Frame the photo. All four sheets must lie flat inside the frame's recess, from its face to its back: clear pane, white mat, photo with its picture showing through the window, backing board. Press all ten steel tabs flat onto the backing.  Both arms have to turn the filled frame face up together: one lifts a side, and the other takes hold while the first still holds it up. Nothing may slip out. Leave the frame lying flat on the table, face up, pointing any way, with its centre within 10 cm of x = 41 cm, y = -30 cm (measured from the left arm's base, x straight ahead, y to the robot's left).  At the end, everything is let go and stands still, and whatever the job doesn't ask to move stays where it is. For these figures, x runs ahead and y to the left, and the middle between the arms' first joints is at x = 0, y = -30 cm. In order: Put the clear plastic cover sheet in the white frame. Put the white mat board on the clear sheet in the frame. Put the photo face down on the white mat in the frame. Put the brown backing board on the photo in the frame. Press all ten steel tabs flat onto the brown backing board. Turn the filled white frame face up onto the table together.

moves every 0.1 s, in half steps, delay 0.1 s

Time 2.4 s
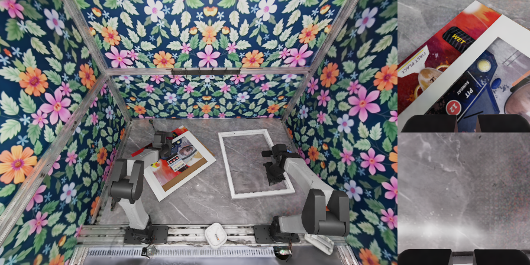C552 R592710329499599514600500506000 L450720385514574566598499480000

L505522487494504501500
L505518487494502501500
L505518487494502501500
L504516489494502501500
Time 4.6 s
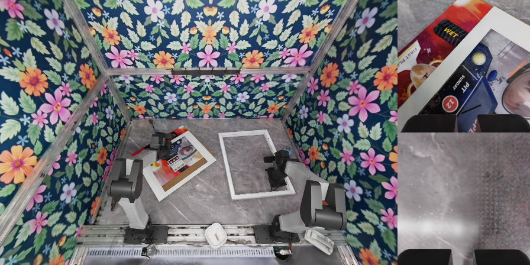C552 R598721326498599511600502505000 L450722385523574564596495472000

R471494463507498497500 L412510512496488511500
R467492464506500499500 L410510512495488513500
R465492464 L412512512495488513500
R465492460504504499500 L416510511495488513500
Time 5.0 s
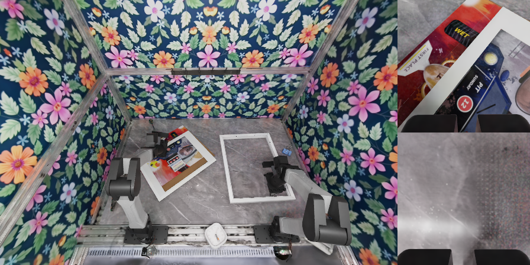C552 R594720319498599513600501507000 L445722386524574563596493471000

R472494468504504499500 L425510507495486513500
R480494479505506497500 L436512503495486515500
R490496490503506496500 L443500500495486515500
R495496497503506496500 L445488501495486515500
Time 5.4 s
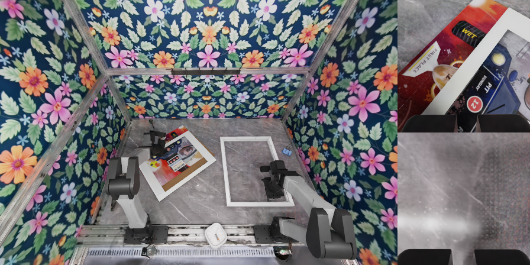C552 R589720313497599513600502507000 L442722387525574563595493471000

R499484506503504496500 L444478503497484514500
R497472514 L446468505500484512500
R497444522505502497500 L458454493499494514500
R499420536511502496500 L471440482499502516500
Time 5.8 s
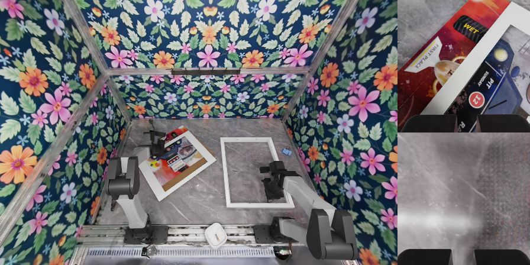C552 R589719311497600509600503506000 L441722385524577560595493471000

R497414563529500496500 L492442458490518518500
R494420576546498497500 L511442445486532518500
R476436605543488499500 L523442439485542515500
R461450631536482501500 L533442441487548512500
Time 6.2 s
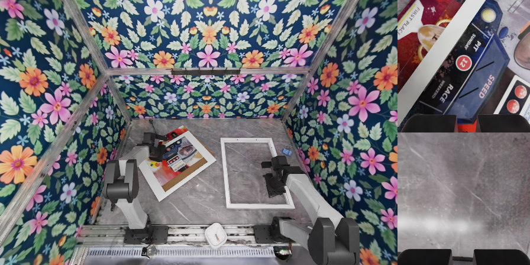C552 R588710316496599517600502508000 L441722371524588541592492462000

R442464651530476502500 L532442443486550507500
R433474647526476503500 L531442447487550503500
R422478641526474503500 L527446448488550500500
R414478637525476505500 L526448452488548498500
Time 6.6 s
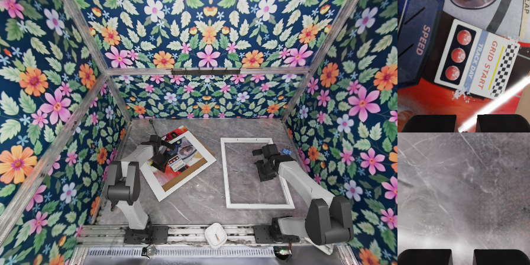C552 R580708336493596528598501521000 L448722352529595510580481443000

R403478633527474508500 L522454452485546495500
R397478630529474510500 L520460451481544494500
R387478622531474510500 L515474456475538493500
R382478616530472512500 L513490456471534492500
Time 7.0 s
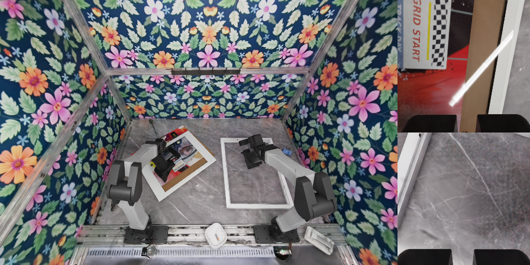C552 R566709356486592536594501534000 L452719335531593481564465431000

R373478608530472512500 L508500481479524494500
R370478604528472512500 L504504501489514496500
R362478594528472514500 L502502521503506496500
R357480589530472514500 L500498529509502498500
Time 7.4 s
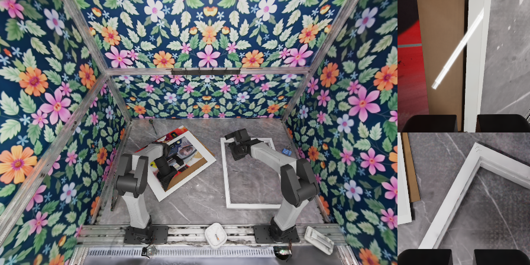C552 R548710371476586545588501547000 L454722326530586459554449433000

R353488578527472516500 L501490533513502499500
R351496567526474514500 L499488533513500499500
R390508547516480510500 L501486533515500499500
R429514528507486506500 L501486533515500499500
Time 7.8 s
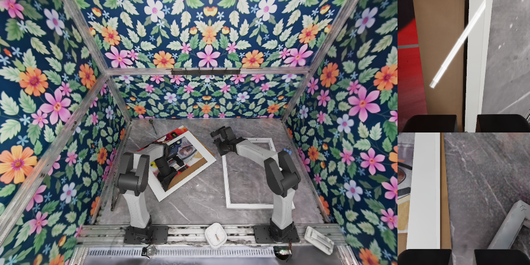C552 R528713382464579550581500558000 L454723325530585457553448434000

R461510521505494503500 L501486533515500499500
R471502523509496504500 L501486533515500499500
R475494523511498506500 L500486531513500499500
R479494520509498504500 L499488522511500498500
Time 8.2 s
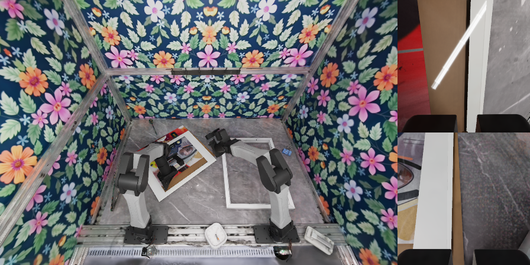C552 R523718383462579548579501561000 L454723327530586459553449432000

R485498513505498503500 L497492514508500500500
R486498509 L496492507
R486494509 L497492505
R484492509 L497494504
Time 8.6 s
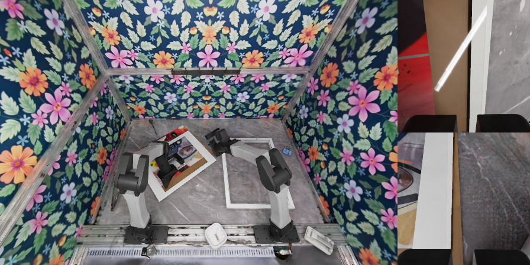C552 R523719383462578549579501561000 L454722329530587461553450431000

R484492509 L497498504
R484494509
R488494508
R489494506
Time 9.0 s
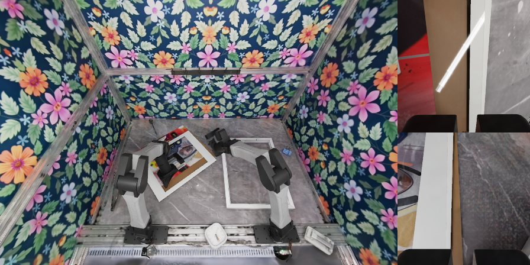C552 R522719384461578550579500561000 L454721329530587462553451430000

R489492504
R491490506
R491490506
R494492507
